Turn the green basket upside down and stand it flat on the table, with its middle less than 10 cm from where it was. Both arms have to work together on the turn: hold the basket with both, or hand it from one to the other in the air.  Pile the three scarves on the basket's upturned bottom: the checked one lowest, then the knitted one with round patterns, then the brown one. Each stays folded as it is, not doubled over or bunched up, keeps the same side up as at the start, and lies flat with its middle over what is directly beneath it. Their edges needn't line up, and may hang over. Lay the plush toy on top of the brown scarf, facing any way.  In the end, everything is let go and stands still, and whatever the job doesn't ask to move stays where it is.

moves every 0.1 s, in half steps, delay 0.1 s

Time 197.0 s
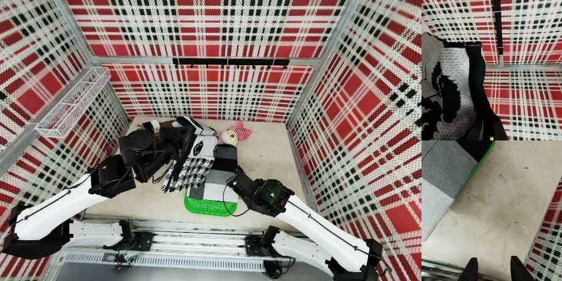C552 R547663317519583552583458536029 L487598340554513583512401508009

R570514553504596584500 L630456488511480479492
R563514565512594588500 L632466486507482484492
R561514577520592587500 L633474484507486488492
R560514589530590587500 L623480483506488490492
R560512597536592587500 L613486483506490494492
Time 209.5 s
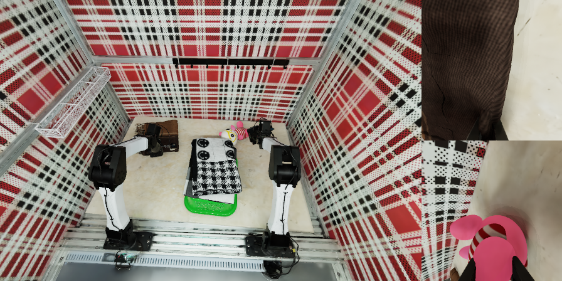C552 R560698424478559578532580449029 L421709395493591541515542410009

L498510496
L500508494
L500508494
L500508494
L500506494
L500506494
L500504494
L500504494
L500504494
L500504494
L500504494
L500504494
L500502494
L500502494
L500502494
L500502496
L500502496
L500502496
L500502496
hold
L500494500
L500488502502500502492
L498470510508500502492
L497454518512500503492
L497430532522502505492
L496404546532502505492
L497370566544504508492
L496336584556506510492
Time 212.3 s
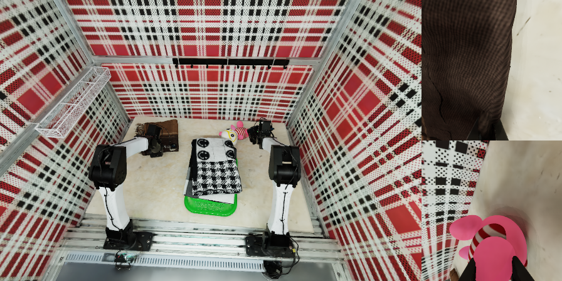C552 R560698424478559578533580449028 L420709396492591542513542410009

L497298610572508509492
L502266634588510508492
L505240654600510508492
L507222662608512505492
L509210656608512505492
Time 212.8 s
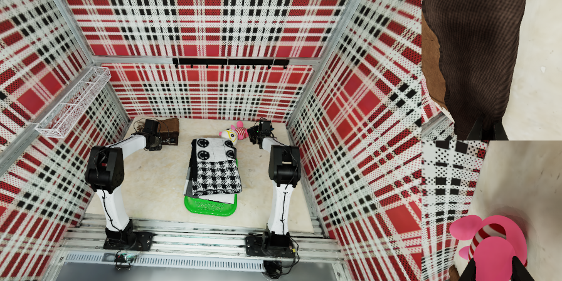C552 R560698424478559578533580449028 L420695408492579561506562421009

L510202642608512503492
L512192628608512503492
L515186613606512501492
L514178597604512499492
L514170583602510500492
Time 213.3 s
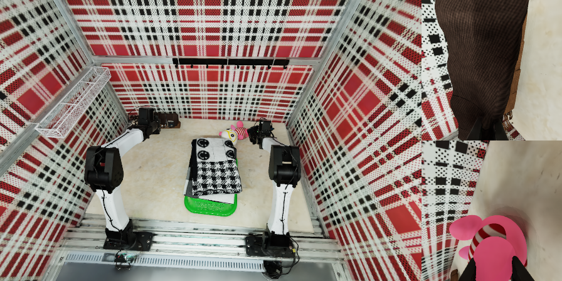C552 R560698424478559578533580449028 L421668426497553585500585447009

L511168566598508500492
L508166552594506498492
L513172527588504498492
L518176509584502496492
L533202481576502497492
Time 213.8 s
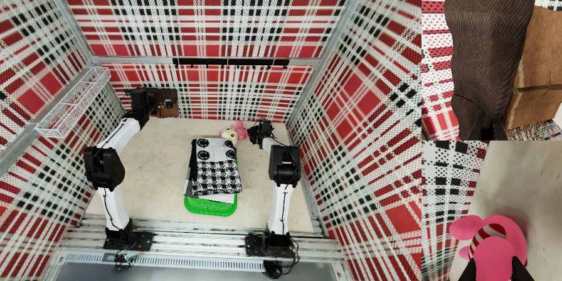C552 R560698424478559578533580449028 L423634437501526596498596474009

L548224464568502497492
L574254443560502497492
L595268426556504496492
L612288407554504494492
L615292391554502492492
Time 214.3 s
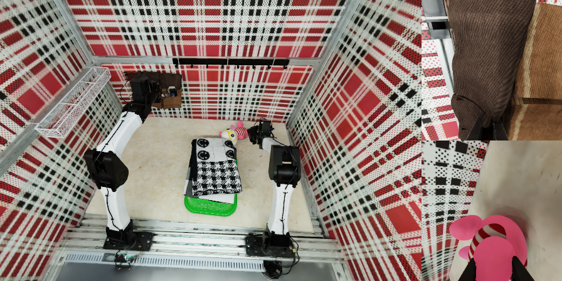C552 R560698424478559578533580449028 L439619434506518598495598482009

L618288371554500490492
L618286357556498488492
L616286351555498484492
L612292353553496480492
L606298361551494474492
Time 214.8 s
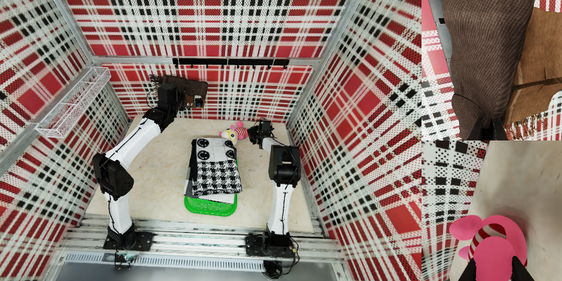C552 R560698424478559578533580449028 L473617416514518597486598484009

L598306366549494472492
L585310374547492470492
L573312385545490466492
L556318403542488464492
L547336420536488464492
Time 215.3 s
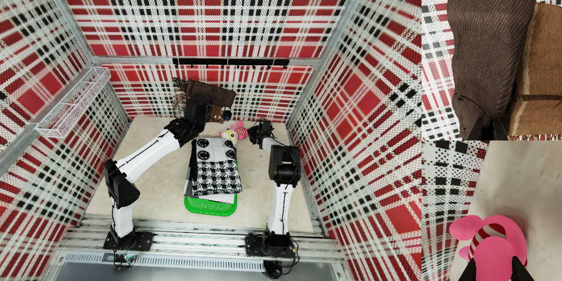C552 R560698424478559578533580449028 L501611396520513597484598491009

L529360435531488467492
L518370443529490467492
L498370452529490467492
L486362461528490465492
L475354467530490463492
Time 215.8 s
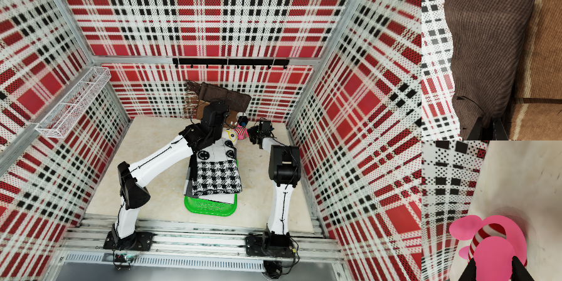C552 R560698424478559578533580449028 L513612389520512597481598491009

L469352471530490461492
L465356472528492461492
L467356471528492461492
L469358471528494461492
L469358471530494461492
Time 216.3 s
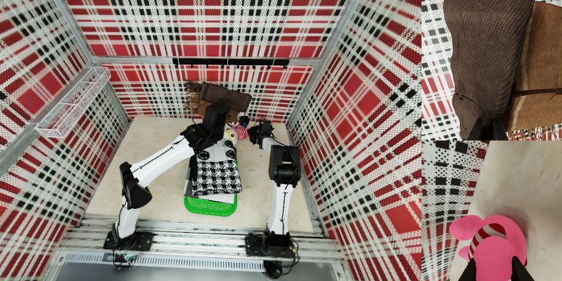C552 R560698424478559578533580449028 L512610389518511598482598492009

L471368473528496463492
L475384477525496467492
L475396479521498471492
L475410483519500475492
L481436489515500481492
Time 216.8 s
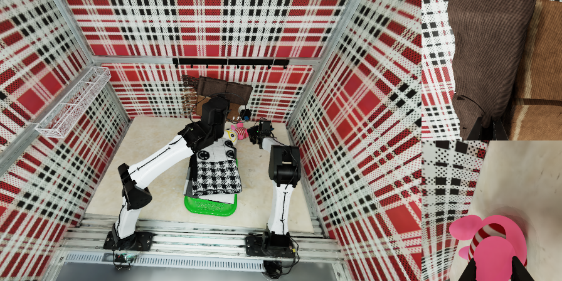C552 R560698424478559578533580449028 L510598386516501599492600500009

L492468496509500488492
L506500506
L515526511
L519534511494502506492
L517534511494502506492
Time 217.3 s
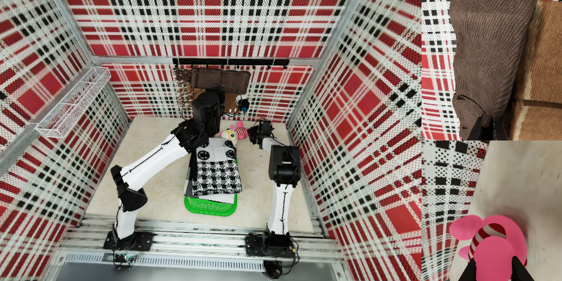C552 R560698424478559578533580449028 L507589384515494599501600506009

L517534511494502506492
L517532511494502506492
L516532509494502506492
L512526507496502506492
L506516504
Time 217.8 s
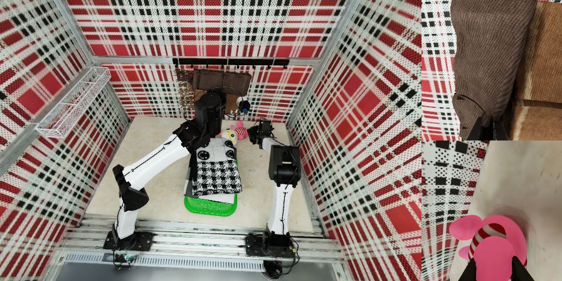C552 R560698424478559578533580449028 L509593386515496599499600504009

hold
L498494498
L496492498
L496492498
L496492498
L496492498
L496492498
L496492498
L498492498
L498492498
L496506496
L496520496
L496556494
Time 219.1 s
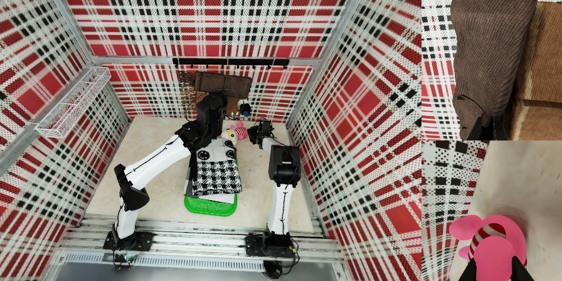C552 R560698424478559578533580449028 L510597386516498599496600503009

L489572488
R502486500 L483572483508500490492
R504474500 L479558481511500481492
R512438499 L479542475515500477492
R520402499 L479532471515498475492
